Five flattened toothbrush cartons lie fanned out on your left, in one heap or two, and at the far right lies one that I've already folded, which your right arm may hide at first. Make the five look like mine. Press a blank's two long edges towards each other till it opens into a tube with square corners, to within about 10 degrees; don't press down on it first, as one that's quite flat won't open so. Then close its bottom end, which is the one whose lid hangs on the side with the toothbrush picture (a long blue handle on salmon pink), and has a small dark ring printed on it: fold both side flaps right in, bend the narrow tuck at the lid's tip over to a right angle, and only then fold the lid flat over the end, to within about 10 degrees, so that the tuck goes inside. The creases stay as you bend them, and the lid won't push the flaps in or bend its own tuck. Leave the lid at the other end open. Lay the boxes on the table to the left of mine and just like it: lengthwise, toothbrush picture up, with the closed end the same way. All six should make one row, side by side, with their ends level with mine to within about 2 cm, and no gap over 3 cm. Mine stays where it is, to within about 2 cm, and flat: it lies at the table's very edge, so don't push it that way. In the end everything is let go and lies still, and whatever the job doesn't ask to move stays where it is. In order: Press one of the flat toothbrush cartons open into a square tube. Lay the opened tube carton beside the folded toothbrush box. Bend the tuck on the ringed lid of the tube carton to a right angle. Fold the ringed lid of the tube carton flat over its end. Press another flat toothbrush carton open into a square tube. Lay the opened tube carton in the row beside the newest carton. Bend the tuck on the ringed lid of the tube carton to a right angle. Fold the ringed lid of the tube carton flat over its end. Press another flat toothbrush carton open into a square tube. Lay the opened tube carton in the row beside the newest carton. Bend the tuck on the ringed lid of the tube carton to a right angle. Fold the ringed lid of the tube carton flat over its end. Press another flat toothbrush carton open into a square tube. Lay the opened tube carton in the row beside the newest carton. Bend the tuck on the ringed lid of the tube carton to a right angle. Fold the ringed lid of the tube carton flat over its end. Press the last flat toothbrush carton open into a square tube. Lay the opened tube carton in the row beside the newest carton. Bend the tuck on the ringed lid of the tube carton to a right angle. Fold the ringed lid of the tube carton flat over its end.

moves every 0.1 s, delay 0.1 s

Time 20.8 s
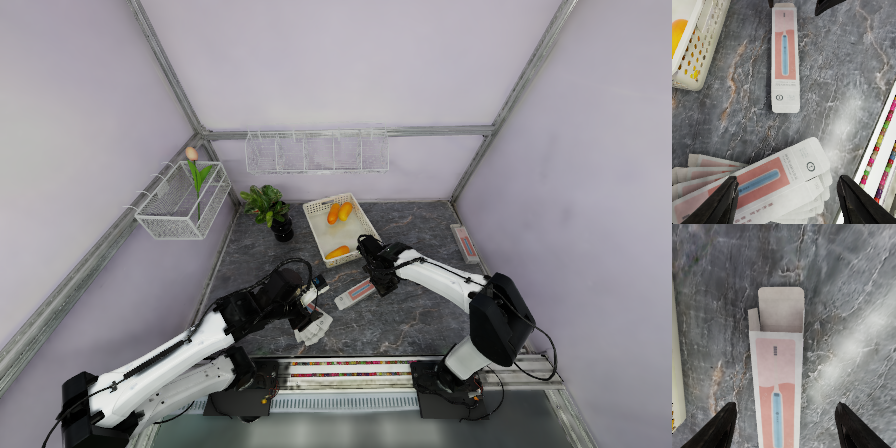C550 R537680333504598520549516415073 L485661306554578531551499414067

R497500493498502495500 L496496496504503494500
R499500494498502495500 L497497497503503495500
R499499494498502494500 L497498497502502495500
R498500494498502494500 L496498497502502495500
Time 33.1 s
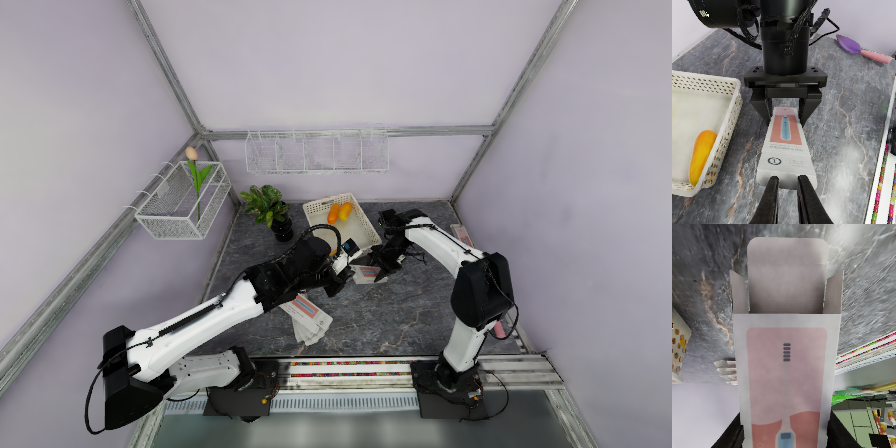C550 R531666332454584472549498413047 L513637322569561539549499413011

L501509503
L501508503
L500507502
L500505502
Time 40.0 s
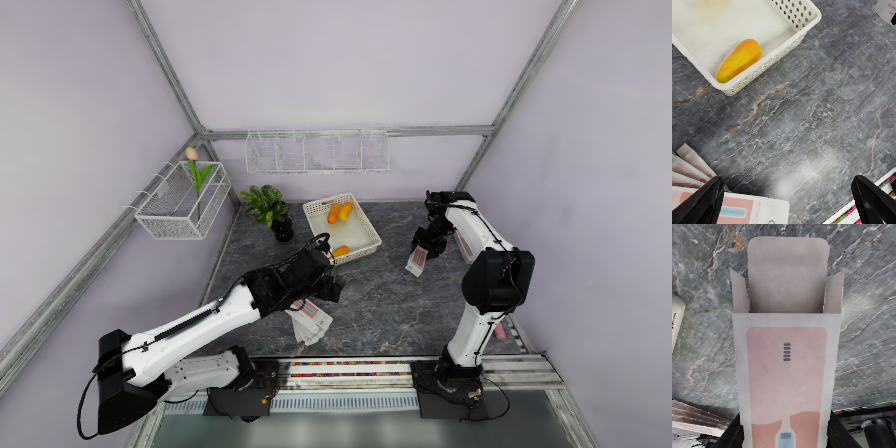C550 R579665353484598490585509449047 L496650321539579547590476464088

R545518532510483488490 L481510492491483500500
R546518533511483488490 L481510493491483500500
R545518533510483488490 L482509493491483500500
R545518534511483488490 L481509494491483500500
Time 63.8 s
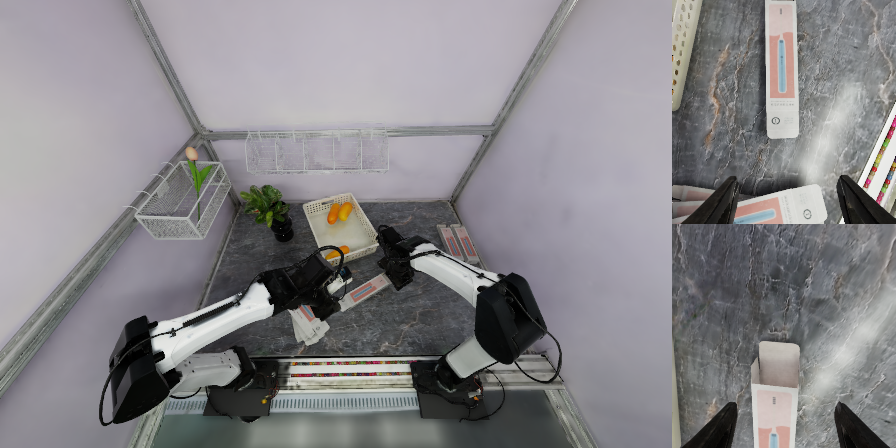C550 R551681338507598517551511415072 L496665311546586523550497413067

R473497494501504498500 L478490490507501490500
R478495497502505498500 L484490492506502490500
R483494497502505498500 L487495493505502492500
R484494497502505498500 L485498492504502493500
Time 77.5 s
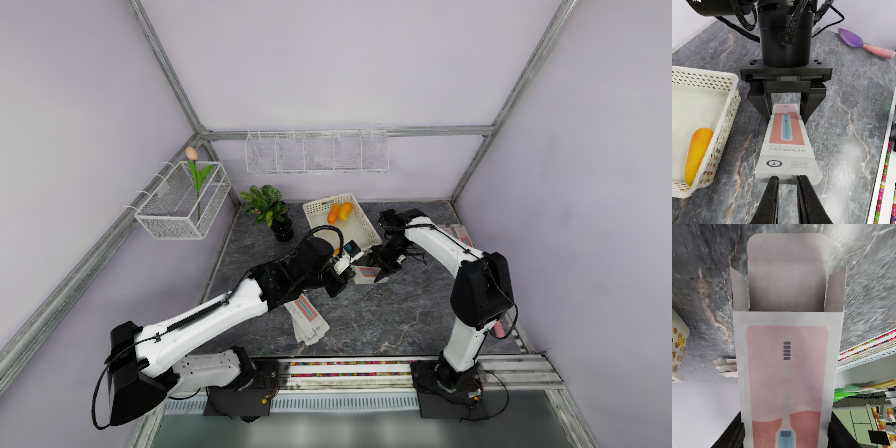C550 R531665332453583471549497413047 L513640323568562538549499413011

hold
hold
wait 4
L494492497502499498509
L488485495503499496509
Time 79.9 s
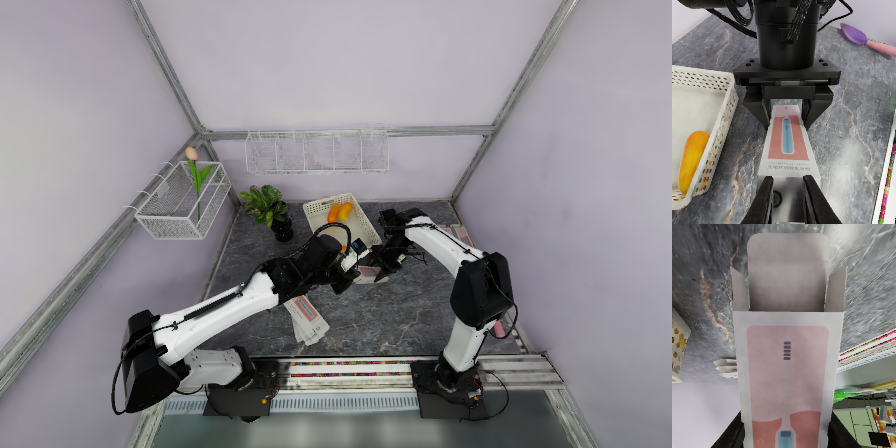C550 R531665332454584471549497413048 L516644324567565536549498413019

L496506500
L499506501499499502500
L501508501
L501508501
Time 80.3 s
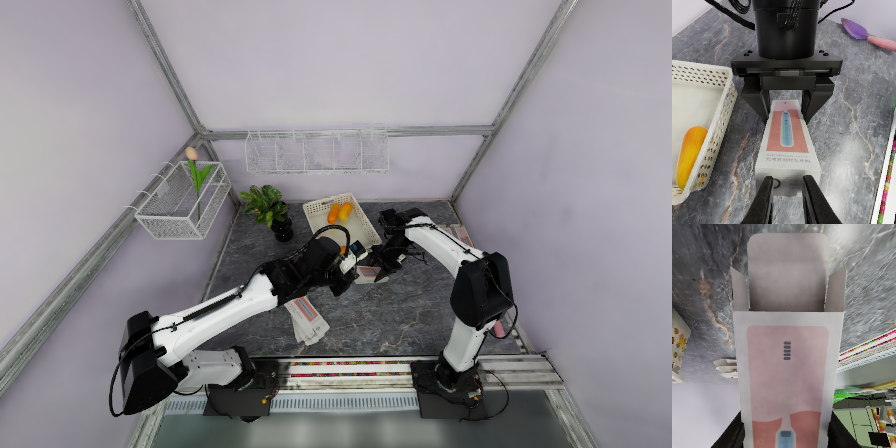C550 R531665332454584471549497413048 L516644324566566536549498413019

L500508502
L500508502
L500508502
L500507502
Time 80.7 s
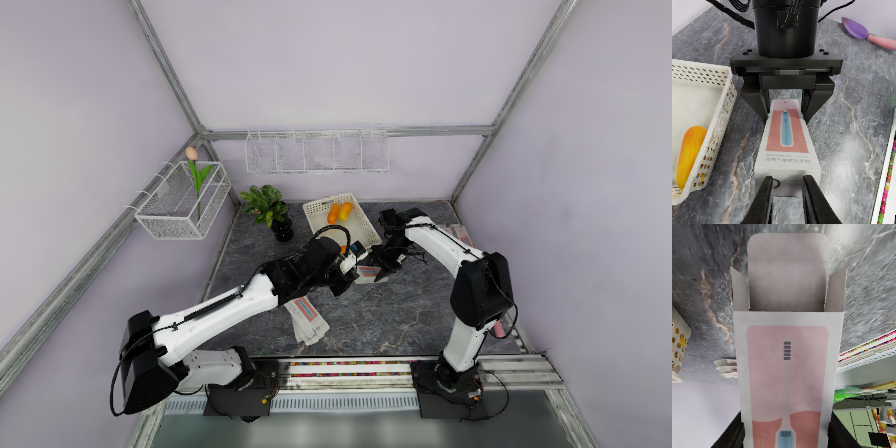C550 R531665332454584471549498413048 L516645324566566536549498413019

L500505501
L499503501
L500501500
hold
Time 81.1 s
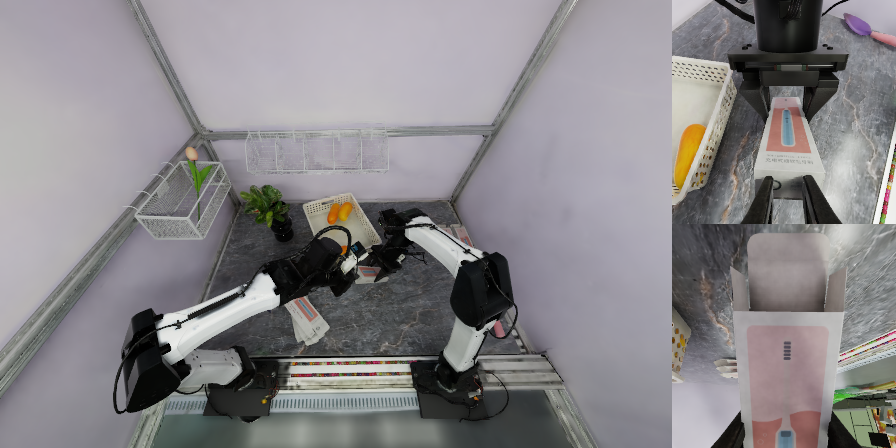C550 R531665332454584471549498413048 L516646324565567536549498413019

hold
L492490496501500498540
L484480492503499495540
R514499504503495498490 L479484491500494496540
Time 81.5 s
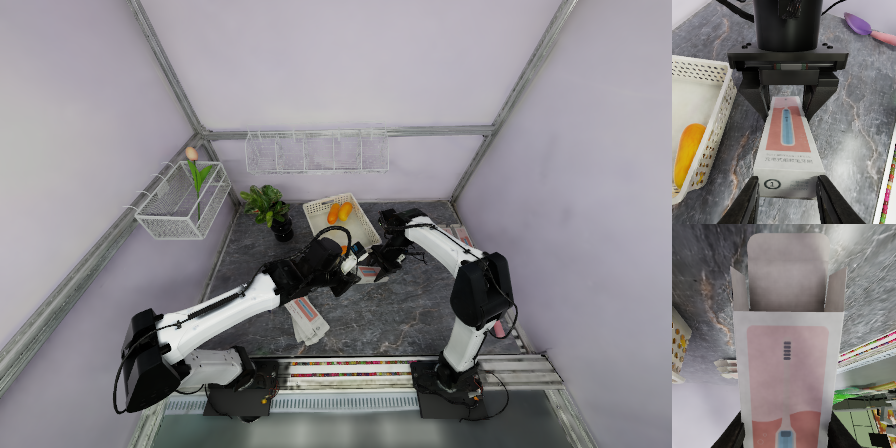C550 R531665332454584472550498413048 L514645323566566536549498413062

R529498508506490496490 L478489492497489496531
R533498510507489495490 L482497496494487498521
R540496515510487494490 L481508496490485501507
R542494515511484493490 L480510496489483502500
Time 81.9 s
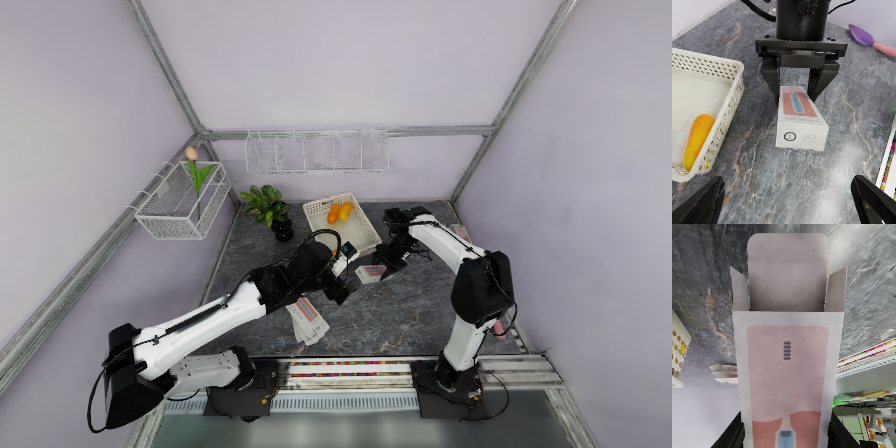C550 R539666335458587472556500417048 L510644322564565541558495419087

R538494513510485493490 L480508496490485501500
R541495514511484492490 L480507494489484501500
R543496514511483492490 L479507494489483500500
R540496514510485492490 L481506494490485500500
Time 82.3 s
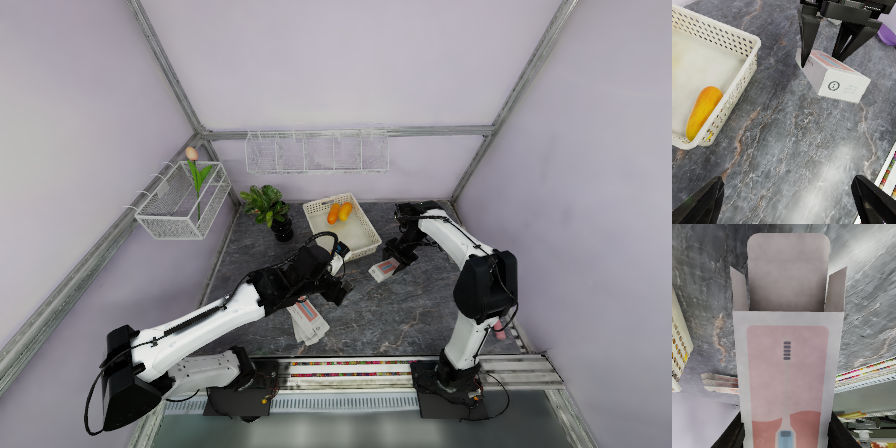C550 R550665339467591477567505426048 L505647322556570544570488430088

R542497517510484492490 L479507493490484501500
R543498518511483491490 L479508493489483501500
R538498517510484492490 L480507493490484501500
R540499519511484492490 L479509493489484501500
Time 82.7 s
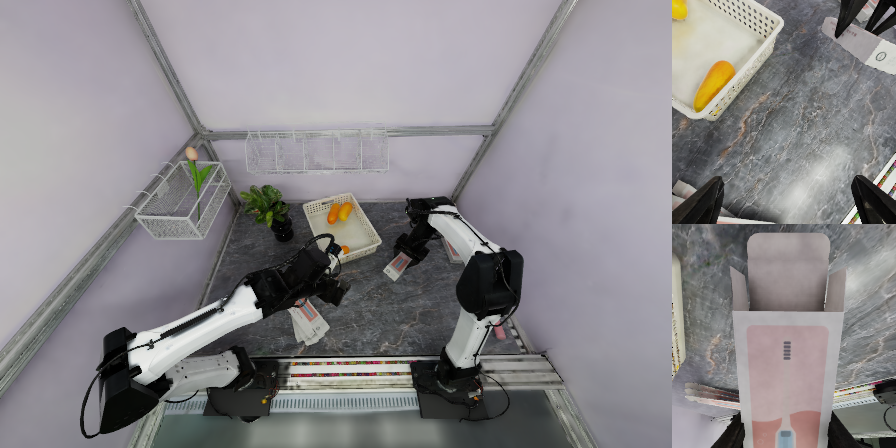C550 R561665345475595481576508435048 L501650321549575545580482443088

R541500522511483492490 L478509493489483501500
R538501522511485492490 L479508493490484501500
R539503527512484492490 L478508493489483502500
R539504530514483491490 L477509493489482502500
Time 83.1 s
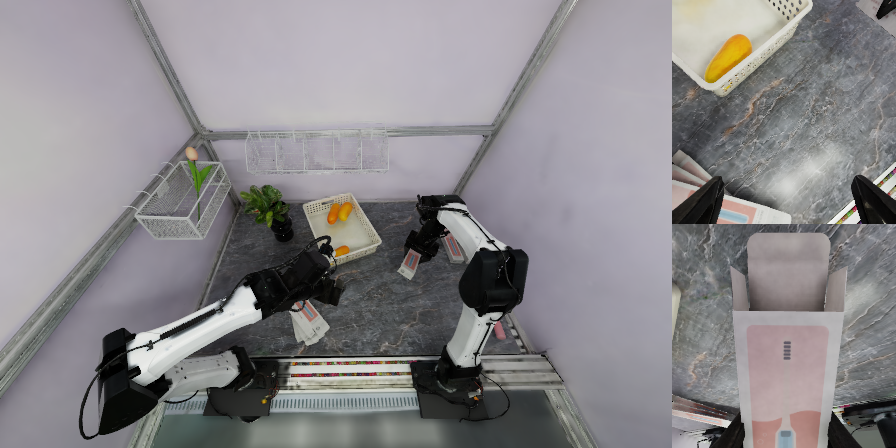C550 R573667350483598486585508448048 L496654320541580544588477459088

R535503530513485492490 L478508494490484502500
R537504532514484491490 L477508494490483502500
R538505535515483491490 L476509494489482502500
R534504534514485492490 L477509494490484502500
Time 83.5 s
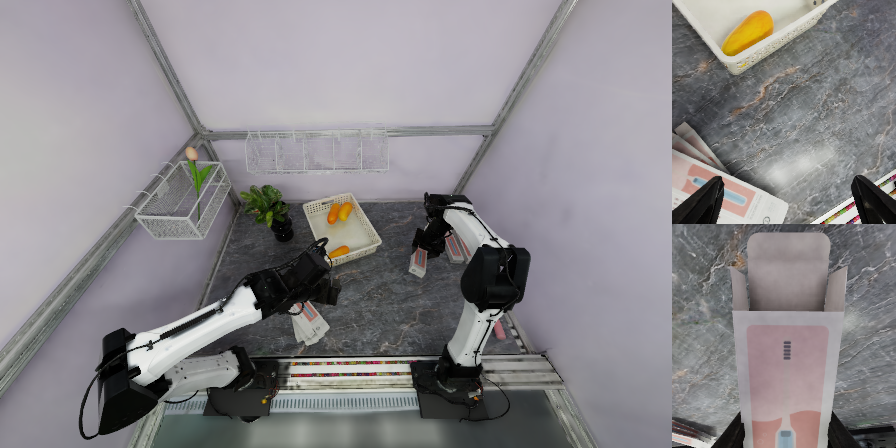C550 R581670356489599493591507460048 L493656319535584542593475472088

R536506536514485491490 L476510495489483503500
R537506539515484491490 L475512494489482503500
R533505537515485492490 L477511494489483503500
R535506539515485491490 L476513494489483503500
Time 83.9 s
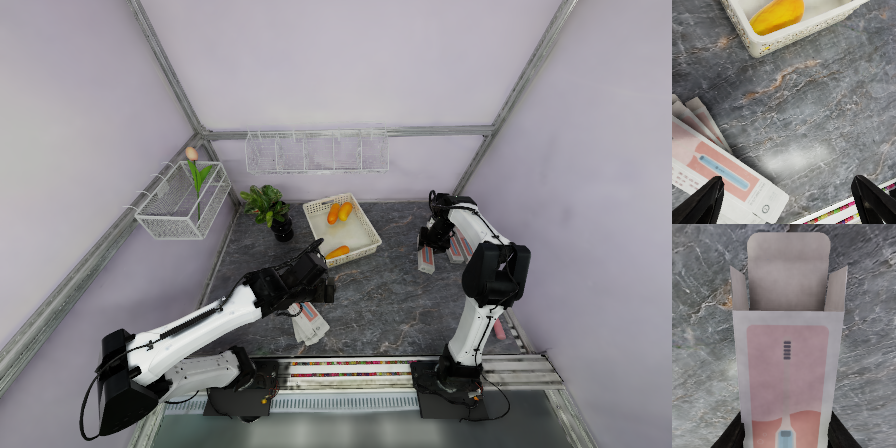C550 R591675364495600502597506475048 L488659318529587539596473491088

R536506541516484491490 L475515494488482504500
R533505538515486491490 L477515493488483504500
R535506540515485491490 L478516492487483504500
R536505542516484490490 L477517491486482504500
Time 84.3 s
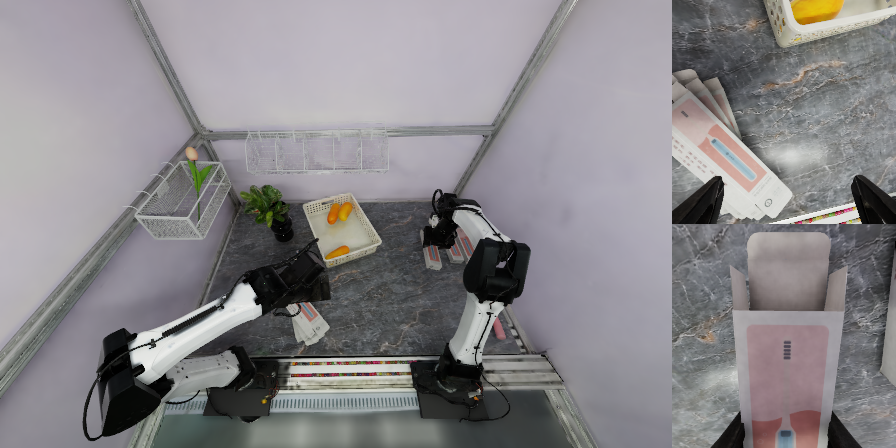C550 R598679371498599510599503487048 L484662318523590536596473506088

R533504540515486491490 L478515491487484504500
R535504541513490492490 L478516489486484504500
R536503543511493494490 L479517488486484503500
R534501540509495495490 L480516488486485503500
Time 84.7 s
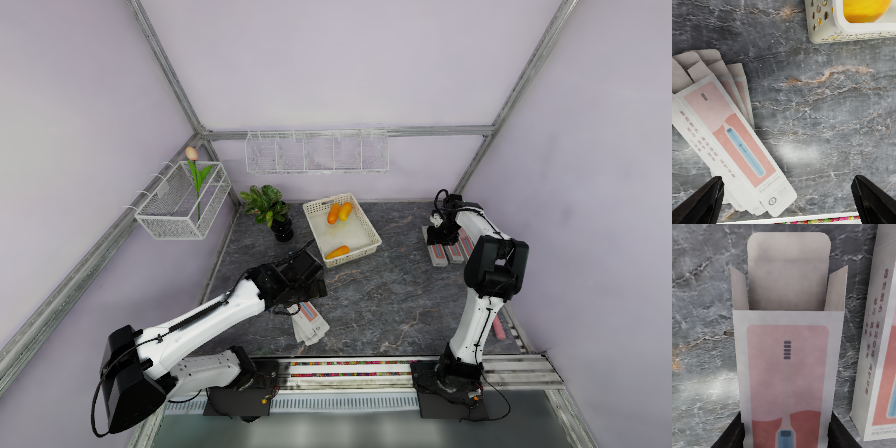C550 R606684380501599517600499498047 L480665318517594531594475524088

R525498529507497496490 L479518488485483503500
R514494516506498497490 L479519487484481503500
R508491511505498497490 L482516487486485503500
R507491510505499497490 L482515486486485503500
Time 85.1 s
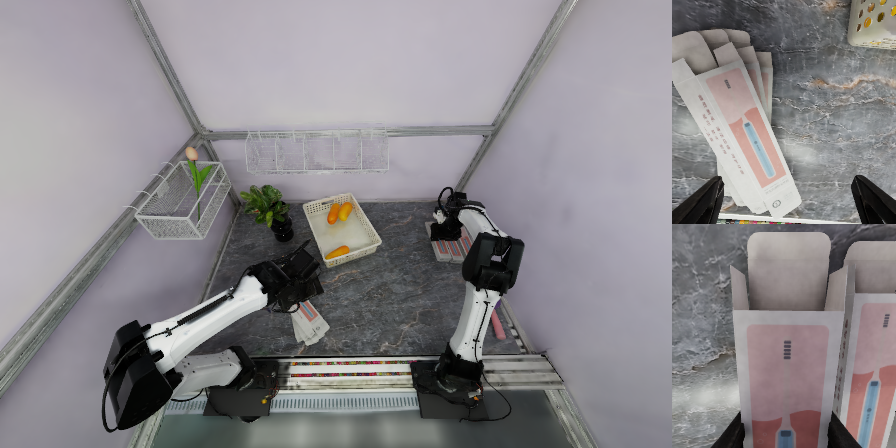C550 R612686384502598520600498500047 L475671317511597522588480542088

R506490510505500497490 L483514487487485503500
R506491509505500498490 L483514487486485503500
R506491509505500498490 L485511487488489503500
R504491508504500498490 L487509487489491503500
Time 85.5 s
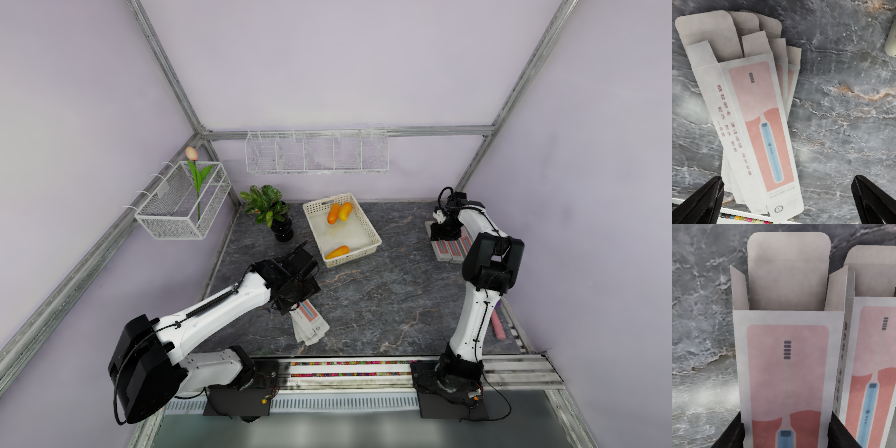C550 R612685385502598521600497500047 L473674316509598517583483554088

R503492506503500499490 L487508487490491503500
R502494504 L487509487490491503500
R501497501 L486510487489490503500
L486510486489490503500
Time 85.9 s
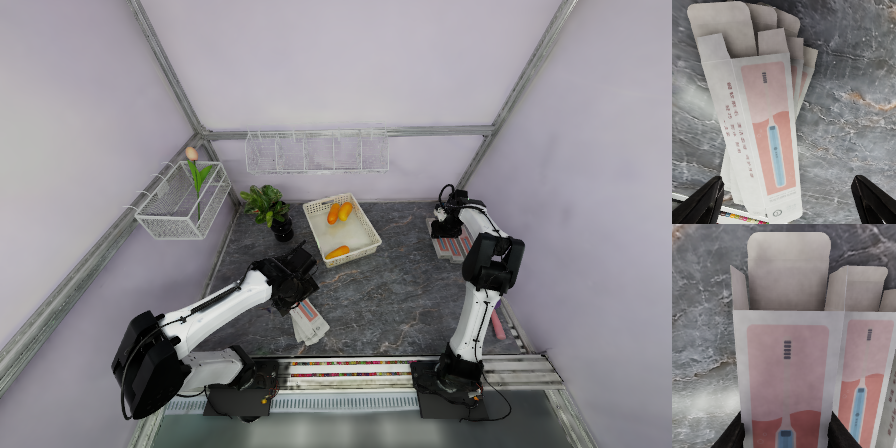C550 R612684387503597524600496501047 L471676316508599513578486561088

L487508487490492503500
L489506486491495503500
L491503487493497503500
L491502487493498503500
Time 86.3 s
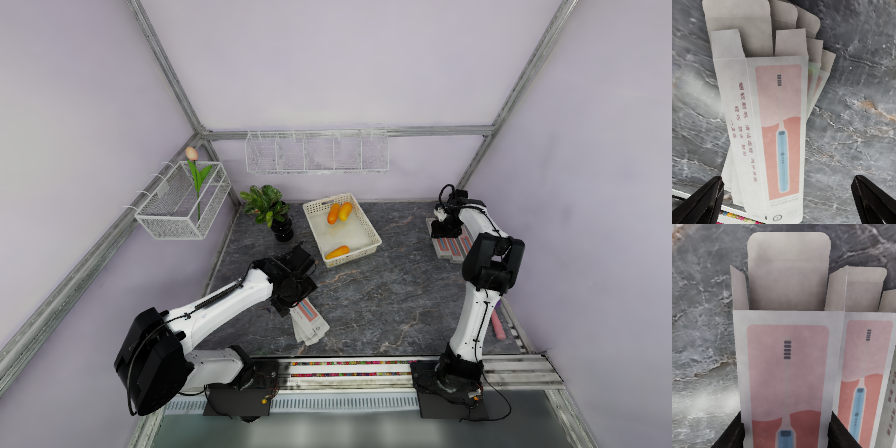C550 R612684387503597524600496500048 L471677316508599511575487565088

L491502488493498503500
L491502488493498503500
L492501489494498502500
L495501492496499502500
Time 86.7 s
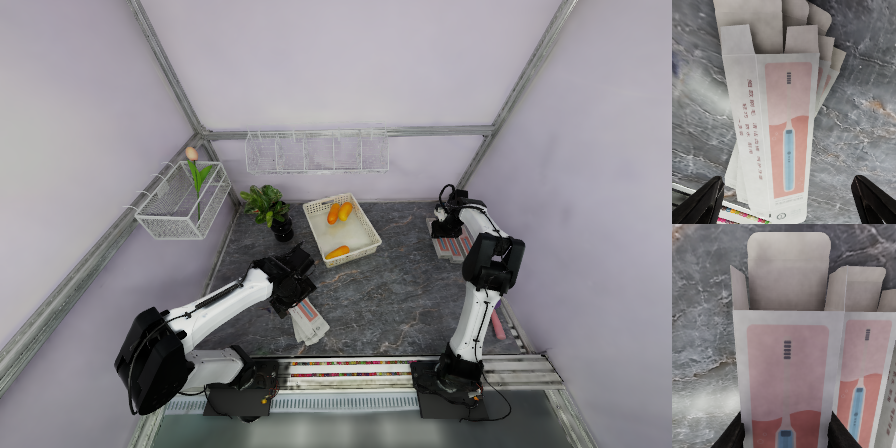C550 R612684387503597524600496500047 L469678314506600506574491566088

L497500495
L499500498
hold
hold
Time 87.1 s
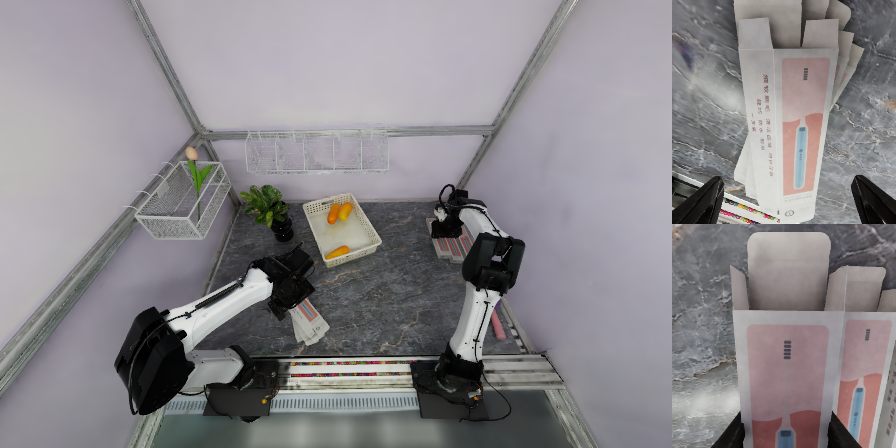C550 R612684387503597524600496500047 L468678313505600504574493567088

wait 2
R501506500499500500490 L502510502
R501510500498499500490 L504518503500501499500
R502514500497499500490 L505524504
R501514499497499501490 L506517505
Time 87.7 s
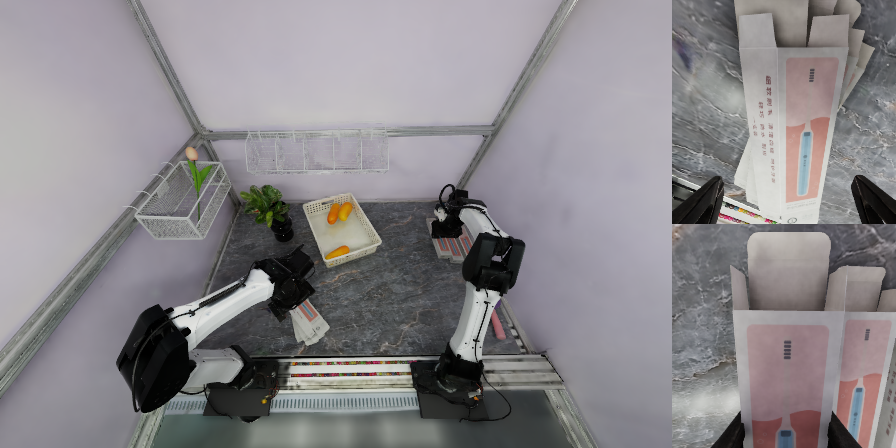C550 R613683387503597524600496501047 L468683312504600502574496567088

R501520499496499501490 L506513507502501497500
R500525498494500501490 L506511507503501497500
R499527498494500501490 L504513505502501498500
R499525498495500501490 L503511504
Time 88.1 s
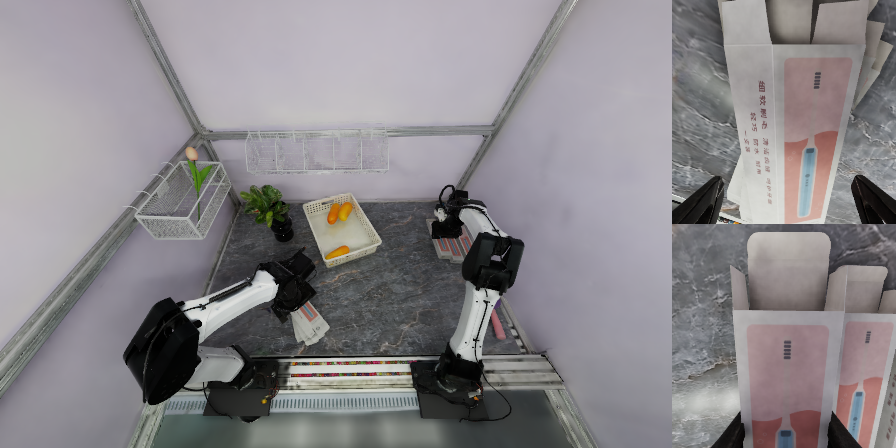C550 R613686388503597522600497501047 L469686312505600502574495567088

R499522498495500501490 L503509504
R498521498496500501490 L503508503
R499522498495500501490 L502510502
R499523498495500501490 L502510502
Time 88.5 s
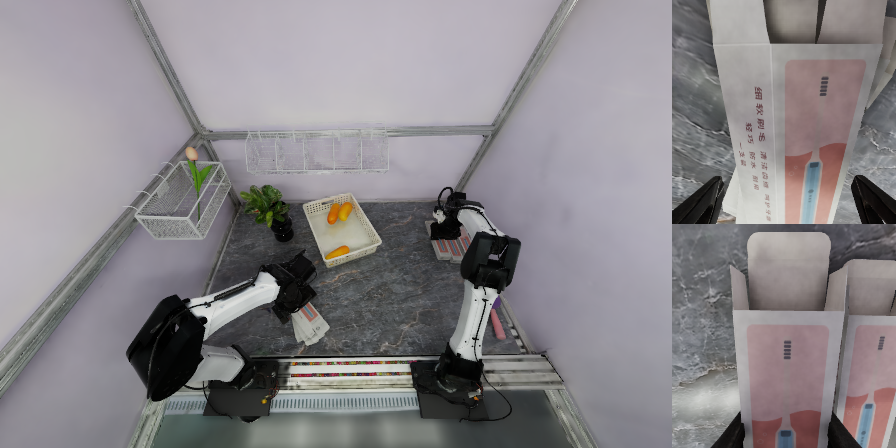C550 R613688387503598521600497501047 L469689312505600503574494567088

R498521498496500501490 L503507502
R498518498496500501490 L503504503
R499514498497500501490 L503502503
R498514497497500501490 L502502503
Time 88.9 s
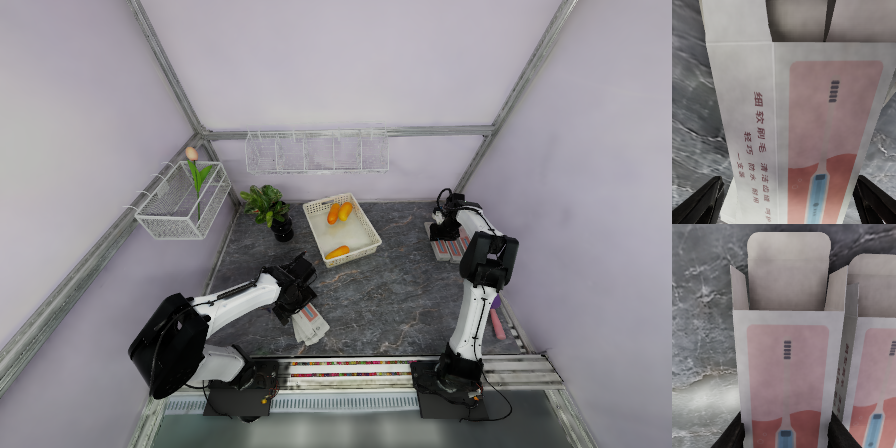C550 R613690388503598520600497501047 L469691313505600503574494567088

R498514498497500501490 L502502502
R499514498497500501490 L502502501
R499513498 L501501501
R499509499
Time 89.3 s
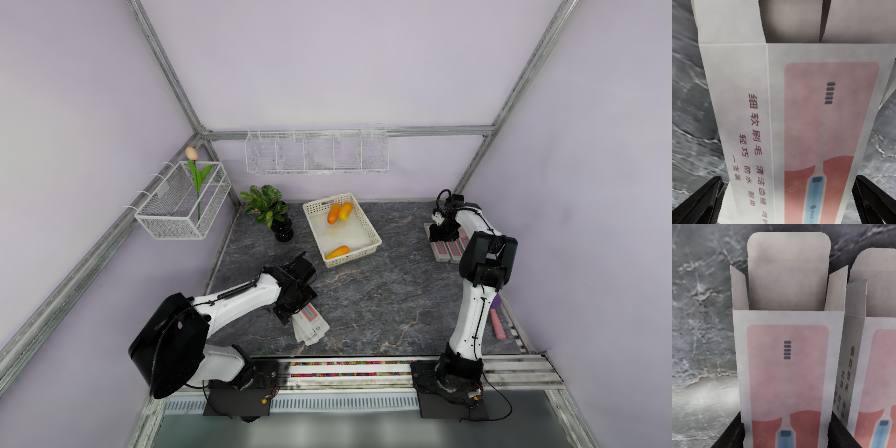C550 R613693387502599517600498501047 L469691313506600504574493567088

R499502500
hold
hold
hold
R500501500500500500514 L500499500500501500481
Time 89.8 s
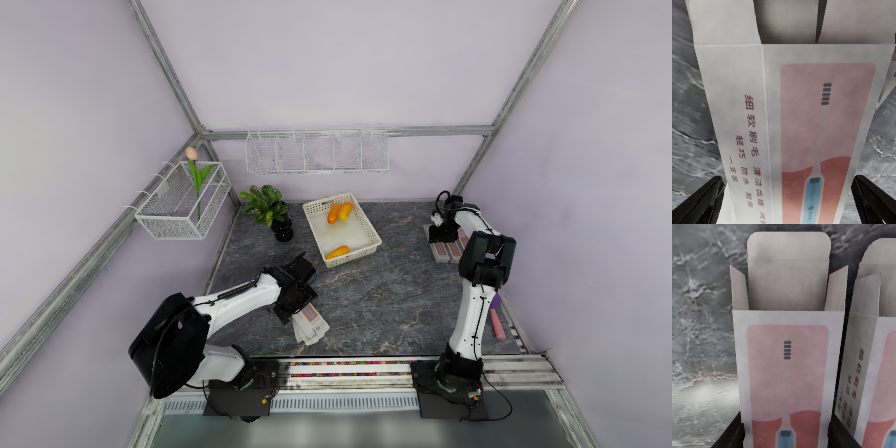C550 R613693387502599517600498501049 L469691313506600504574493567084

R500501500500500500509 L500498500500500500481
R500501499500500500505 L500496500500500500489
L500494500
R500494499 L500489500
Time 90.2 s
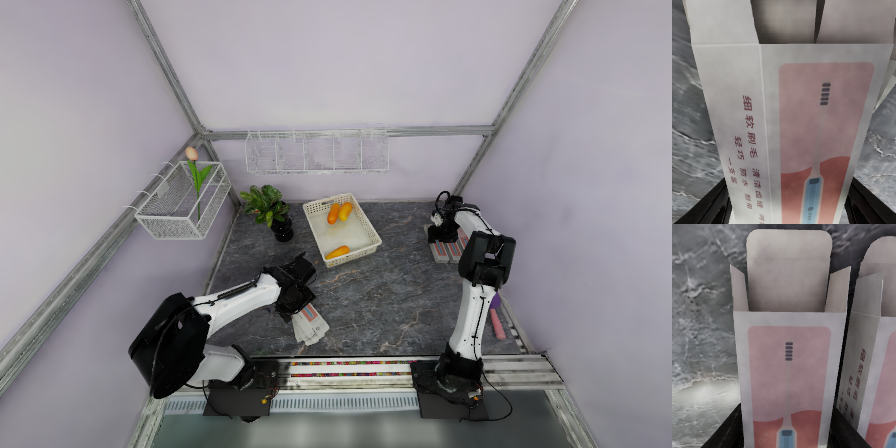C550 R613693387502599517600498501056 L469691313506600504574493567072

R500488499502500499500 L500485500
R500477500504500499500 L500477500500500500507
R500466501507500498500 L501469502
R500456500509500498500 L502465502502500498490
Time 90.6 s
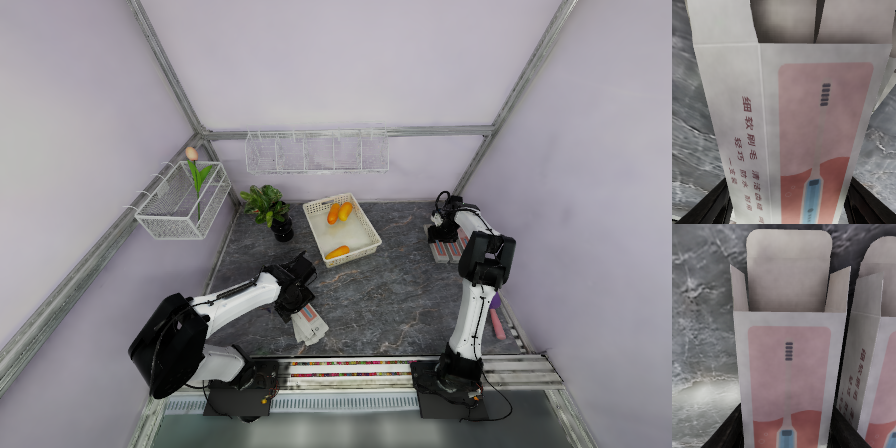C550 R613693387502599517600498501056 L469688313505600502574495567072

R500448501511500497500 L501465501
R501455502509500497500 L500475499501500499484
R500469501506500498500 L499483499500500500488
R500482499503500499500 L499489499500500500492
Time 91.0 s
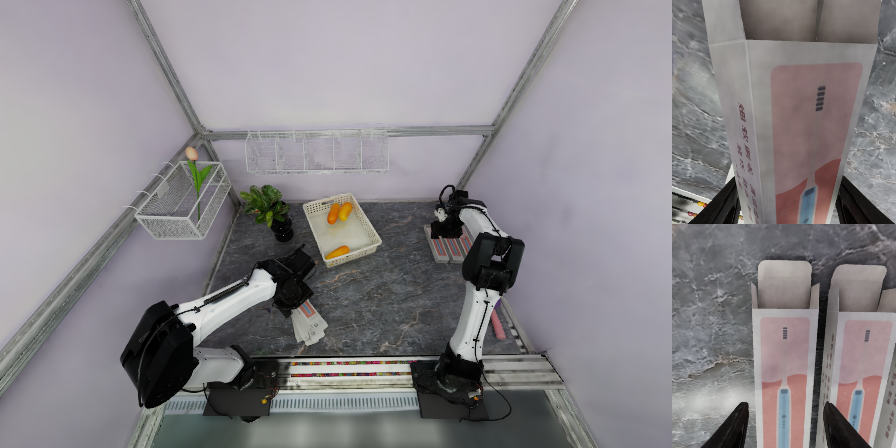C550 R613683387504597524600496501056 L469682313506600503574493566056

R500486499 L500490500
R500486498 L501490502
R500486499 L502490503
R500486499 L502491503
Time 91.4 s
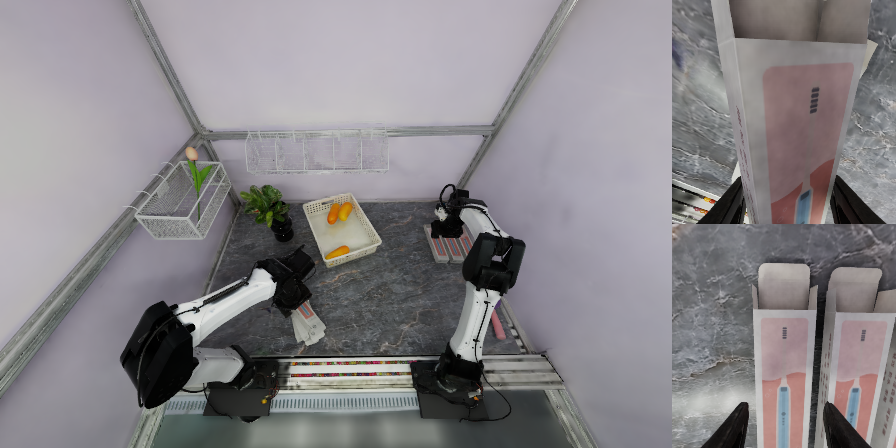C550 R613683387504597524600496501056 L469680313506600503575494566054

R500487499 L501494501
R500491500 L500497500
R500497499
R500503499
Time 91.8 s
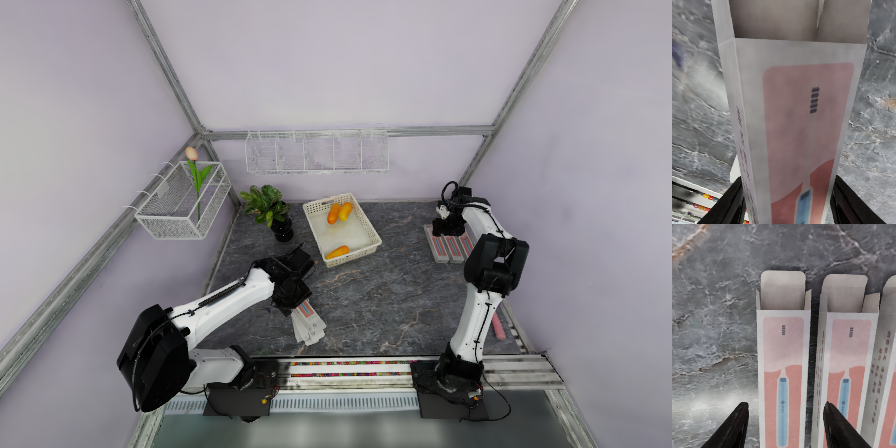C550 R613679387504596526600495501056 L469679313506600504575493566054

R500504499
R500504499
R500504499
R499503499
R500503500
hold
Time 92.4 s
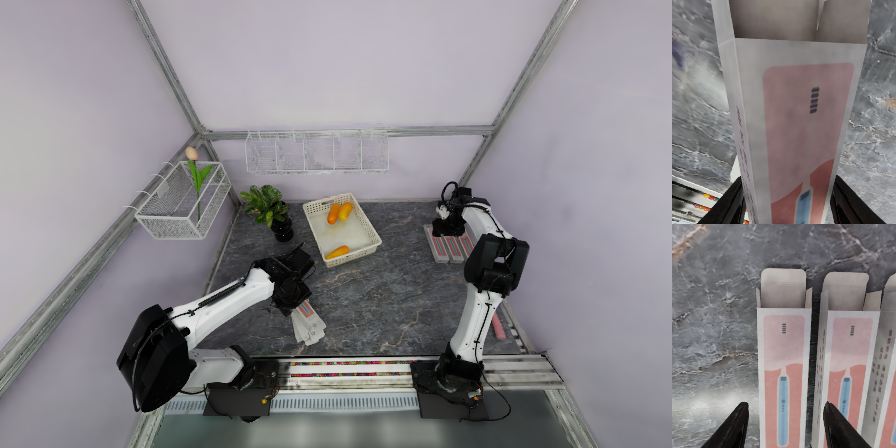C550 R613680387504597526600496501056 L469679313506600504575493566054

hold
hold
R497501497500503501517 L511500498500508500500
R494500493500506501517 L520499494500516500500
R493500489501509502509 L528499492500522499500
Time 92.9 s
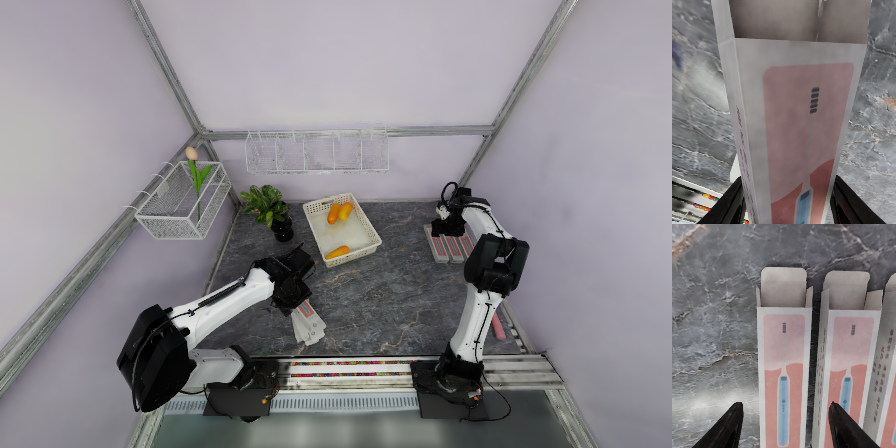C550 R613682384504597523600497499072 L473678313508600505580491560054

R492493489502511502500 L530501490499525500500
R492486493505512501500 L529503490499525500500
R491485496505513501500 L529502490499526500500
R490488494505513501500 L529503491500526500500
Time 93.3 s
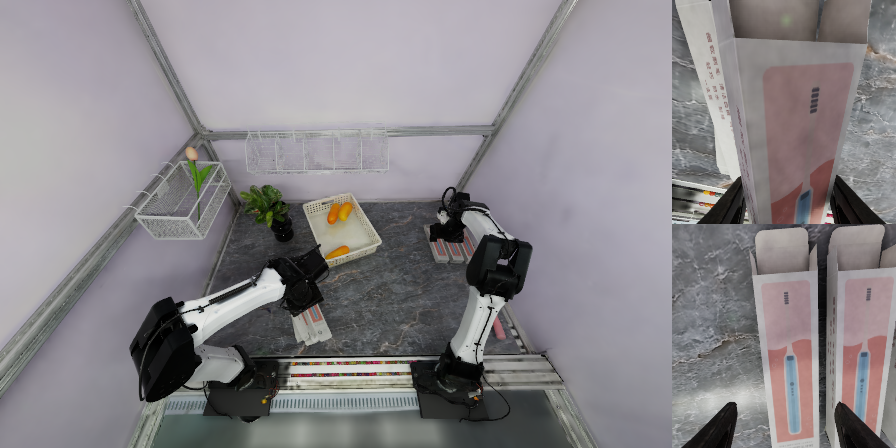C550 R610681380504597522599498488072 L483677310510599502592490537054

R491491494504513502500 L530503493500527500500
R491492492503513502500 L531504495500527500500
R492491493504513501500 L531504497500527500500
R491491493504513501500 L531505499500527500500
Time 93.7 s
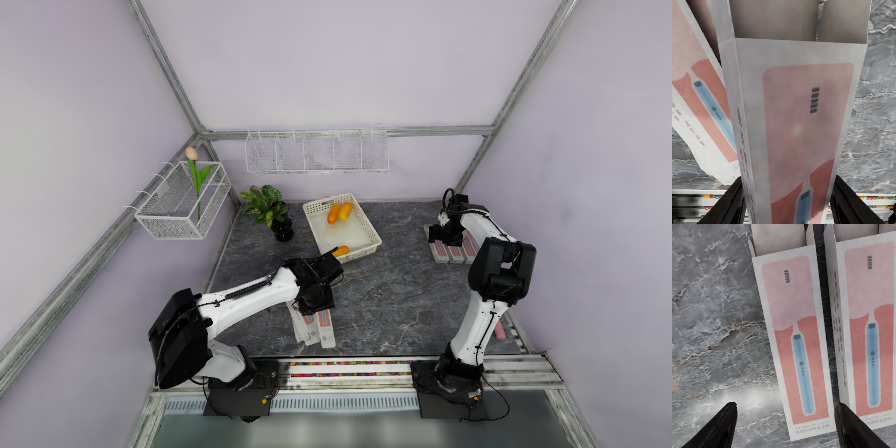C550 R608681376505598522598500479072 L491677309511599501598489514054

R491491492504513501500 L531505501500528500500
R492490493504513501500 L530506504499528501500
R492491493503514501500 L529507505499528501500
R492491493503514502500 L528508506499529501500
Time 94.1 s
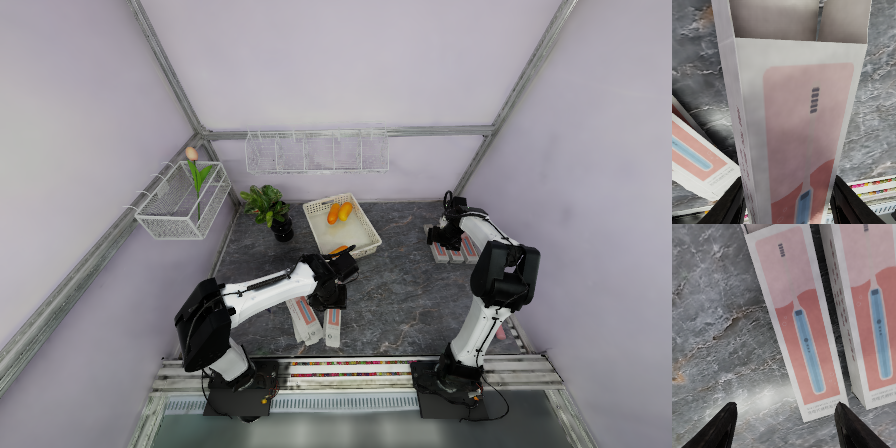C550 R606680372506598521595502468072 L502677312512599499599488488054

R491492492503513502500 L526509506499529501500
R491493490503513502500 L526509507499529501500
R491493490503513501500 L525510508499529502500
R491492492503513501500 L525511509499530502500
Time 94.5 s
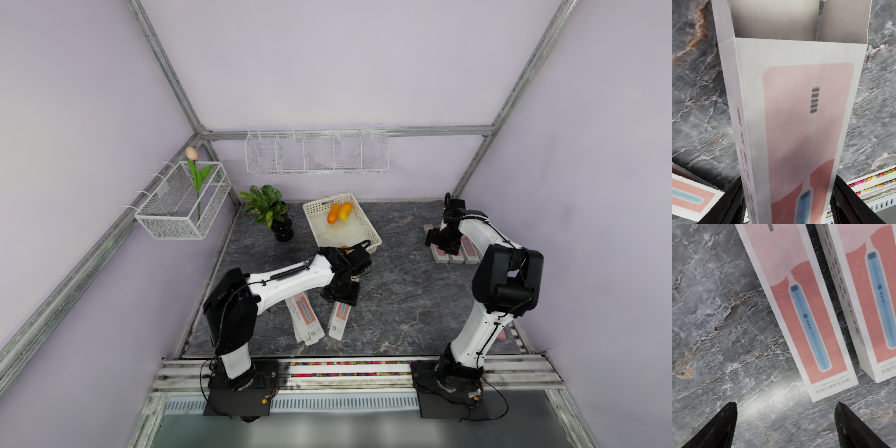C550 R602679367506598520590504457072 L512677317512599497590487459054

R492493492503513501500 L524512509499530502500
R492493492503514501500 L523513508498530502500
R493494490503514501500 L522514508498530502500
R492493491503514501500 L522515508498530502500
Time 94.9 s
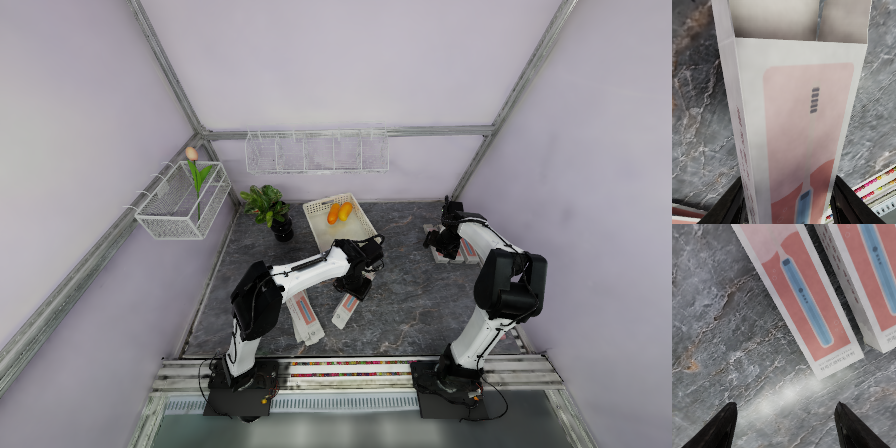C550 R600679363506598520584505447072 L521679323512599495575488435054

R492493491503513501500 L521517508498530502500
R492493491503513501500 L520520507498529502500
R492494490502513501500 L519523505497528502500
R493495490502514501500 L513530502497521503500
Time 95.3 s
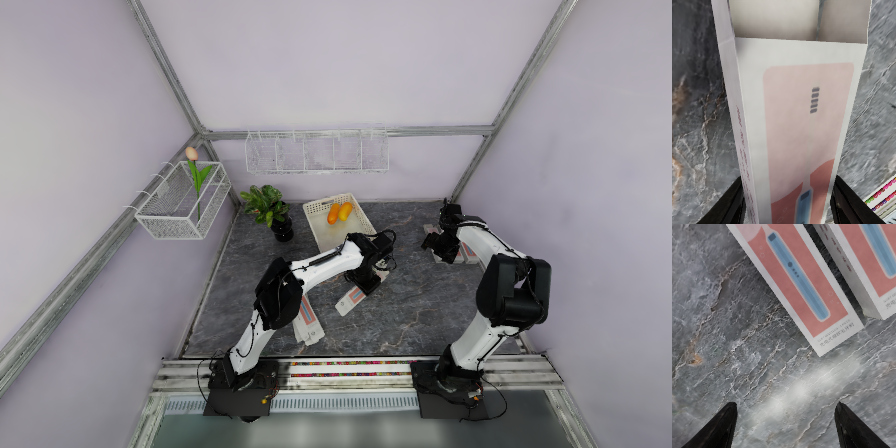C550 R597678360507598520579507439072 L528681328511599493558488420054

R493495490502514501500 L509536499497513503500
R492495488502514501500 L503536495496507504500
R492495488502514501500 L503533495496504504500
R492495488502513501500 L502526496497503503500
